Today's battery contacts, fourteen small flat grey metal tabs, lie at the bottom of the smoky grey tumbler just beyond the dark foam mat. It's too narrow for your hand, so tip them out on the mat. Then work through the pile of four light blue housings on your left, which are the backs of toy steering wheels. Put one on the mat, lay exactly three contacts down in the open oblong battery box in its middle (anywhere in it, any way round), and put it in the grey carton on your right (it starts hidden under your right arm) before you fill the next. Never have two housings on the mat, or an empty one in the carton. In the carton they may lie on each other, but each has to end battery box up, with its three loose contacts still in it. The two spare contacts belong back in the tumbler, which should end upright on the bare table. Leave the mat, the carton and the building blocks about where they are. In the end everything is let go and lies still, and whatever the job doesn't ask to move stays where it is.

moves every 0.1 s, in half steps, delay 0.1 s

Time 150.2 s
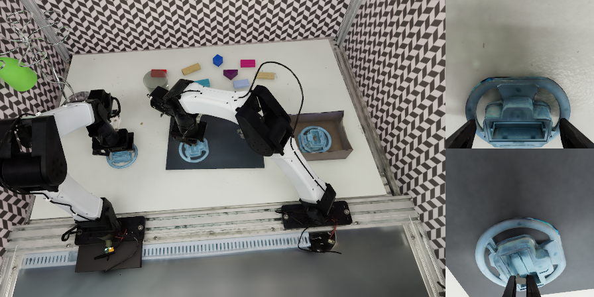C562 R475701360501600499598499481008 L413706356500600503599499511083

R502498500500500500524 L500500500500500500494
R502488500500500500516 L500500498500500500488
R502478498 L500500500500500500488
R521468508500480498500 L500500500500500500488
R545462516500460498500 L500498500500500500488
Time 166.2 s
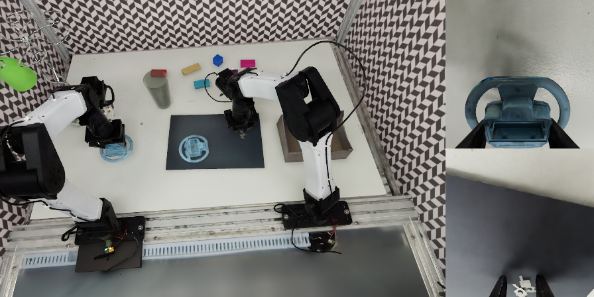C562 R515707376500600498597501524024 L412694356501600500599499512059

R502500496498500498488
R504498496498500498489
R504498496498500498492
R504488496498500498494
R502478496498502498495
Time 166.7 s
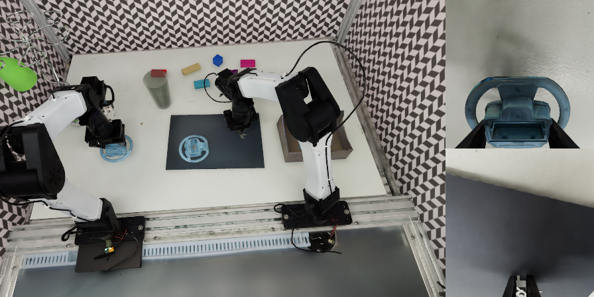C562 R515707376500600499597501524008 L412694356501600500599499512059

R502446496498502500495
R500418498498500500495
R462408495502502504504
R427410490505502508500
R384436466505504508500
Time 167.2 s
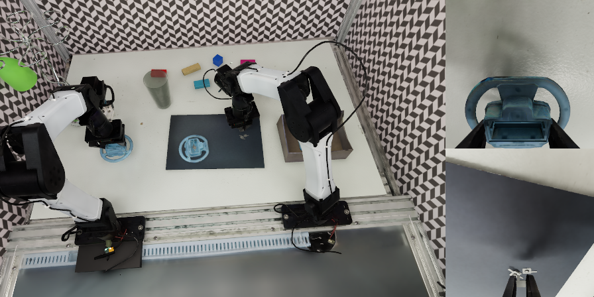C562 R515701375504600496597497524008 L412694356501600500599499512059

R350460443501504508500
R335480434500508506500
R335498436496512504500
R366516447496516504500
R393526457496516504500
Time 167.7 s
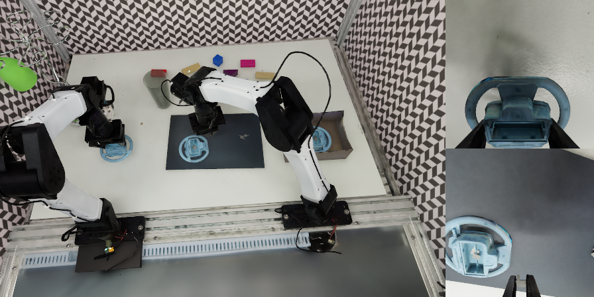C562 R486695365502600500596498528008 L412694356501600500599499512059

R440526473496516504500
R465524489496514504500
R480512498498510506500
R480504502499506508500
R480502502499506508500
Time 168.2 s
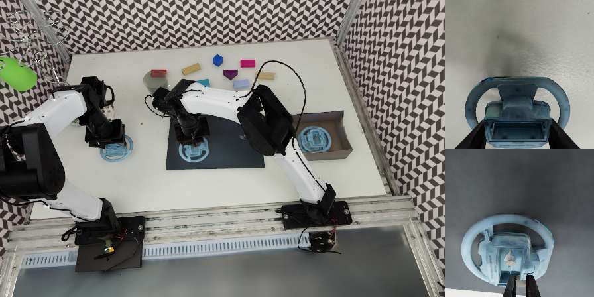C562 R478700360505600499597496524008 L412694356501600500599499512059

R482502502499504508500
R482502502497504508500
R482502502497504508500
R484500501498504506500
R484500501498502506500
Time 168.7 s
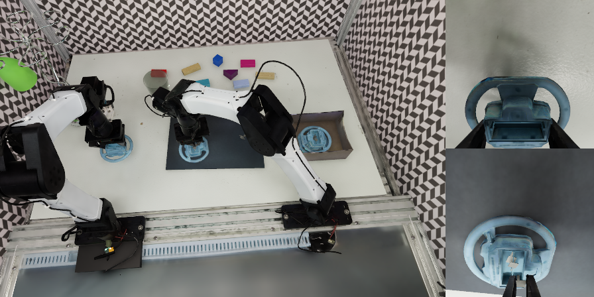C562 R477701361504600499597497523008 L412694356501600500599499512059

R486496501
R490494501
R494494500
hold
hold
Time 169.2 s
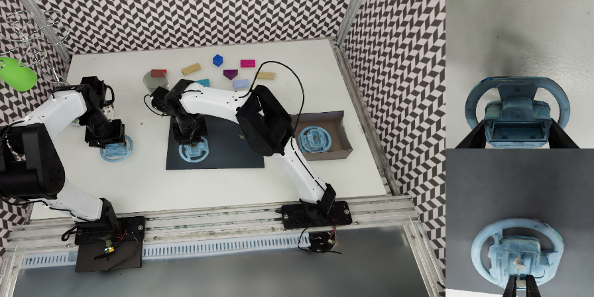C562 R476701360501600498598499522008 L412694356501600500599499512059

hold
R500498500502500500540
R502498500502500500540
R502492502502500500540
R504486502500500500533
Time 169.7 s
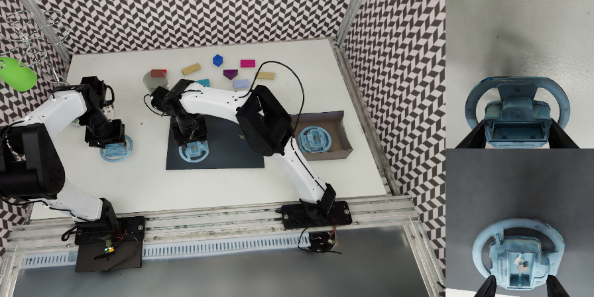C562 R475701361501600498598500522050 L412694356501600500599499512059

R502480500502472502525
R502474500503444506509
R504476498505416508500
R504478496507398513500
R502476498509386517500
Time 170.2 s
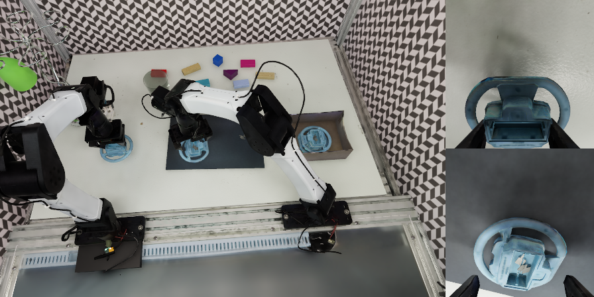C562 R476701361500600498587501549079 L412694356501600500599499512059

R498474502510382519500
R494474503510378521500
R492478501510378523500
R492482499508376521500
R492486495508376521500
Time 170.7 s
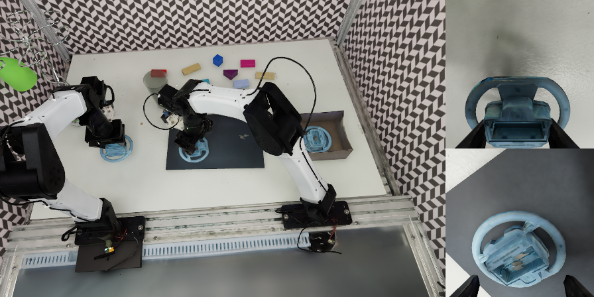C562 R477701361494600497542505591079 L412694356501600500599499512059

R492498495506394521500
R495512492504412518500
R495514494505442514500
R493512493503464512500
R490506495501480510500
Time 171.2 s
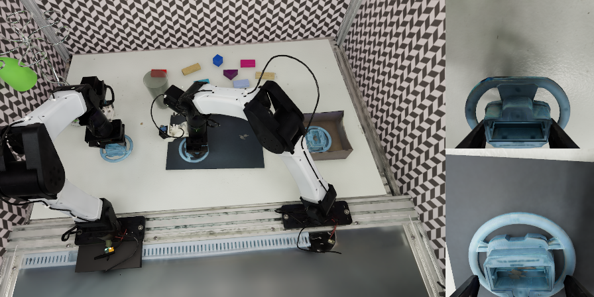C562 R476705362489599494490505599079 L412694356501600500599499512059

R493504493501488508500
R497500494500492506500
R501500490498494504500
R501498492498494504500
R501498490498496504500
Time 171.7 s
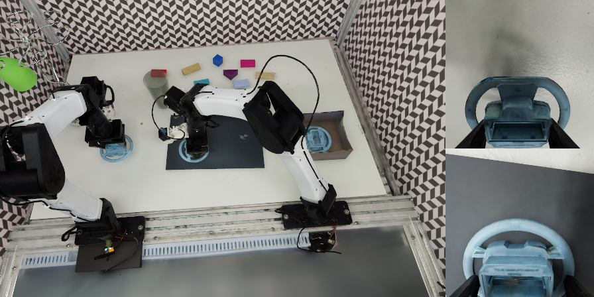C562 R475706362487599495485503599079 L412694356501600500599499512059

R501498490498496504500
R503498490
R501496490
R501496492
R500496494
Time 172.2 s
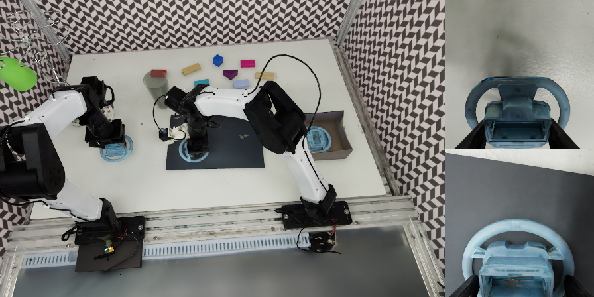C562 R475706362486599495484503599079 L412694356501600500599499512059

R500496496
R500496496
R502498498
hold
hold
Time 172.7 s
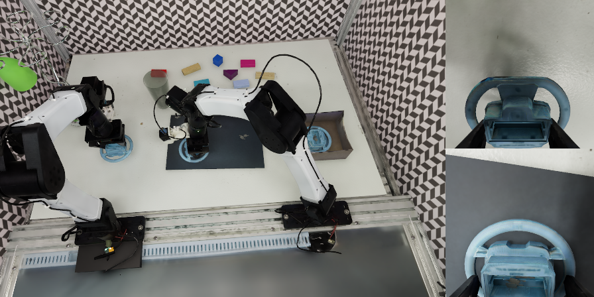C562 R475706362485599494484504599079 L412694356501600500599499512059

hold
R500496504
R500496504
R500496504502500498494
R498496504502500500494
R498496504502500500488
